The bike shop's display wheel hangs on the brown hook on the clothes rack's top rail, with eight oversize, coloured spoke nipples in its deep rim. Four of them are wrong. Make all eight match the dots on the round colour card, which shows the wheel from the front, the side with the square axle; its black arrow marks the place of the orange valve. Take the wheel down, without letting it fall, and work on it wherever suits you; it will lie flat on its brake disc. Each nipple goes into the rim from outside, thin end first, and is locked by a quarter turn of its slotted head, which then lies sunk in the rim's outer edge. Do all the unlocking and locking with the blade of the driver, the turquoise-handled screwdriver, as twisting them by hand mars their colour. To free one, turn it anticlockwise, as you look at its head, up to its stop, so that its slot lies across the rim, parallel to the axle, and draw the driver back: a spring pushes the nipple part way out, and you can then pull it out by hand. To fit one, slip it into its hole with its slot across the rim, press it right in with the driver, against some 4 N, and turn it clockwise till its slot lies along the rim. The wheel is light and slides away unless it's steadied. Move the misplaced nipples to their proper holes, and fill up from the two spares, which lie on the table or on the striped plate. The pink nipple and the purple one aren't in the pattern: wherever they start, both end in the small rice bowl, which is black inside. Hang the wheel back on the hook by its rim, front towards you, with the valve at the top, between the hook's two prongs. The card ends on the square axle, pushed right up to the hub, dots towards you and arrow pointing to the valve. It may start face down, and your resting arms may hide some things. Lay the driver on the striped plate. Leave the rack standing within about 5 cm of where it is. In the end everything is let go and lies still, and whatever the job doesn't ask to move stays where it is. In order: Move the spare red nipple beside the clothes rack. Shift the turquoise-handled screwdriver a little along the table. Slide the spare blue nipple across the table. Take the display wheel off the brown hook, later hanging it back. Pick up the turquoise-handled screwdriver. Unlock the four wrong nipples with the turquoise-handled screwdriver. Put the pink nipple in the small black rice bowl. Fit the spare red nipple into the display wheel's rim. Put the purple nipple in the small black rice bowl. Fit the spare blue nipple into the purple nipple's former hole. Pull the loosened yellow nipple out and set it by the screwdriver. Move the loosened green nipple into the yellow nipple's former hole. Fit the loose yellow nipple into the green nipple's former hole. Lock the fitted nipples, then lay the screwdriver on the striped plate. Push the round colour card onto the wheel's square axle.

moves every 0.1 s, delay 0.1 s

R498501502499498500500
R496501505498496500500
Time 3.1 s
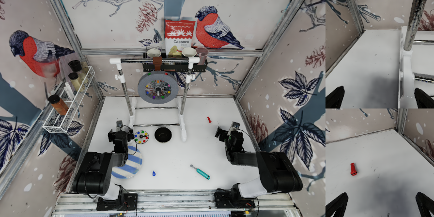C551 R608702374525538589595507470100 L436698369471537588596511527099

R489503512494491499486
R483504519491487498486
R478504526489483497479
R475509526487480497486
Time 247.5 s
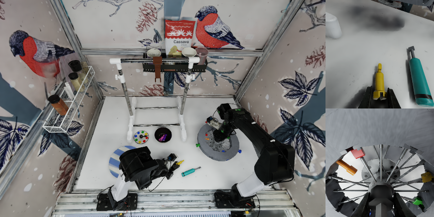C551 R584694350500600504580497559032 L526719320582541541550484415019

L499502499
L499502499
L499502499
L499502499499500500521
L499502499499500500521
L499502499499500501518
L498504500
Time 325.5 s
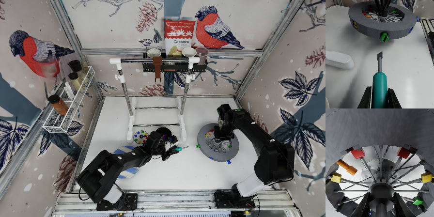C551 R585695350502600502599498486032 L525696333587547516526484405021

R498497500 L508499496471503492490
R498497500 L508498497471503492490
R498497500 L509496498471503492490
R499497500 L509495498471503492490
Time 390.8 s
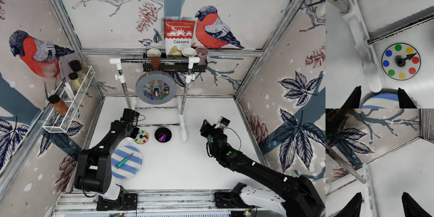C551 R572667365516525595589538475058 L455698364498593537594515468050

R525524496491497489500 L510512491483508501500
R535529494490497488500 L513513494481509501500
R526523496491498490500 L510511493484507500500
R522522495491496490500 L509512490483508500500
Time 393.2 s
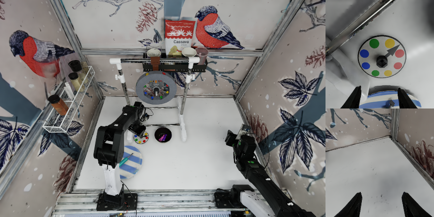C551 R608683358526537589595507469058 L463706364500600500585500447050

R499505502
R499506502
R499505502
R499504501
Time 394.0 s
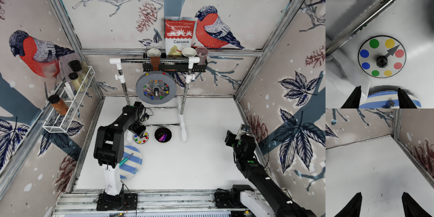C551 R608684359524538589596506471058 L463706364500600500585500447050

L501503502
L502506504
L506515507
L509521509
L508519508
L506517507501499499494
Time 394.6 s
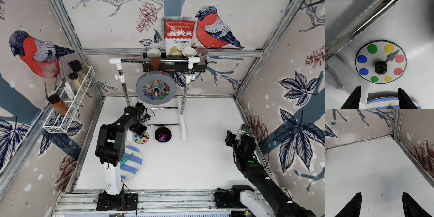C551 R608684359524538589596506471058 L465711365499600499584500446050

L504515507501498499494
L504516506
L503514502
L502512501
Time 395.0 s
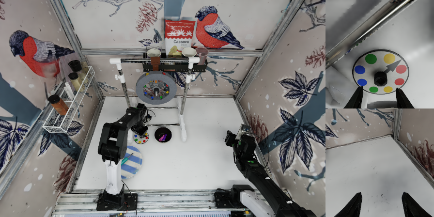C551 R608684359524538589596506471058 L466714367500600500584500446044

L501511500
L501513499
L500514497
L500515495498499500495
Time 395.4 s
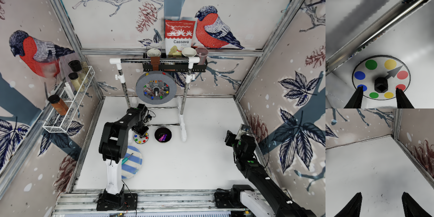C551 R608684359524538589596506471058 L467716368500600501584500446044

L500514495498499500495
L500512495
L500510496
L499508495
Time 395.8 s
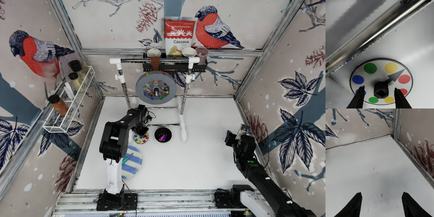C551 R608684359524538589596506471058 L467718368500600501584500446040

L499507495
L499507495
L499507494
L499506495
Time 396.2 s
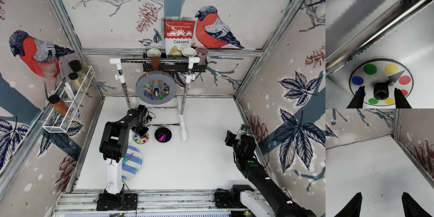C551 R608684359524538589596506471058 L467718368500600500584500446040

L500504497
L500502499
hold
hold
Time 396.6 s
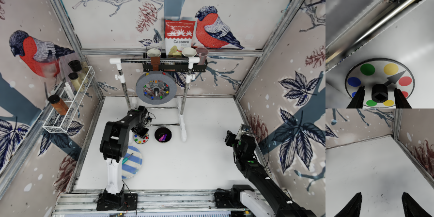C551 R608684359524538589596506471058 L467719367500600499584499446040

hold
hold
L500500500500500500460
L500500500500500500460
L500500500500500500480
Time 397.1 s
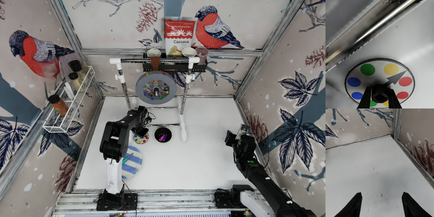C551 R608684359524538589596506471058 L467720367500600499585499447021

L500500500500500500479
L500500500500500500480
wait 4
L500495500
L500491500
L500480500
L500469499
L500457500
L500449501
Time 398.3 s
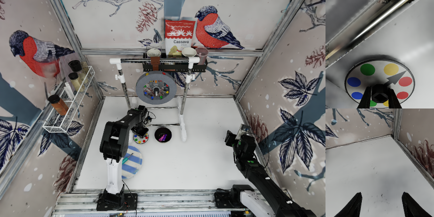C551 R608684359524538589596506471058 L467717367500600497585499447021

L499452495
L497458488
L497466484503498498490
L498471484504497497490
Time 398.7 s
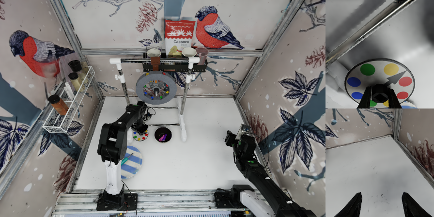C551 R608684359524538589596506471058 L467706366501600500585499447021

L503471490508493494490
L507468498513490491490
L511465506517487488490
L514462512521485485490
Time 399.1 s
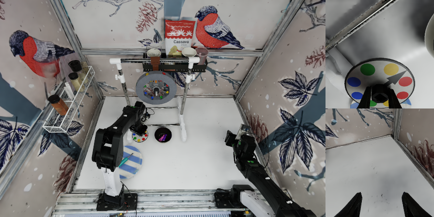C551 R608684359524538589596506471058 L468701362506600506588497453021

L516461516522485484490
L516461518523484484490
L516461519523484484490
L516460520523484484490
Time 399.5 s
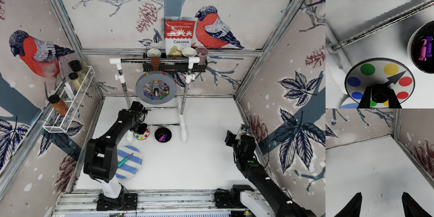C551 R608684359524538589596506471058 L471693363517596524594492467021

L517458520524484483490
L517457521525483483490
L516456521525483483490
L515454523525483483490
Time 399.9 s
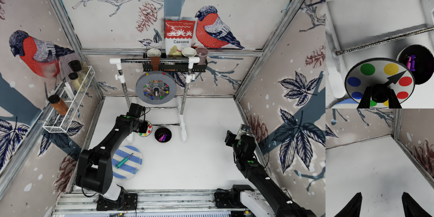C551 R608684359524538589596506471058 L476686365524587543596483479021

L513453524526482483490
L512451523526482483490
L511450523527481484490
L510447524528481484490
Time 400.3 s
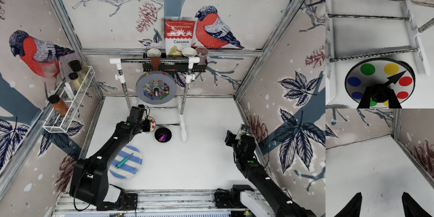C551 R608684359524538589596506471058 L481679368529574561595472489021

L508446523528480484490
L506445523528479483490
L505443522528479483490
L504442521529479482490
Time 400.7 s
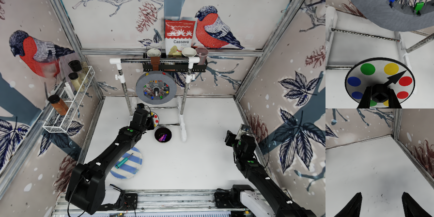C551 R608684359524538589596506471058 L486672371526559577592461498021

L503441520529478482490
L502439518529478481490
L501438518529478481490
L500441517528478481490
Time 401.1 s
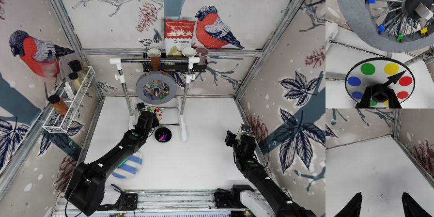C551 R608684359524538589596506471058 L490662375520538590586448503021

L499446516527478481490
L499449514526478481490
L497451514524479482490
L495451515523480483490
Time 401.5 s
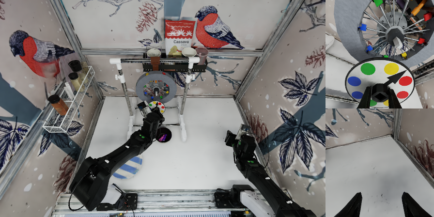C551 R608684359524538589596506471058 L494655378509519598578437505021

L492455516519484486490
L491457515516489489490
L491462512513492492490
L492467511510494493490
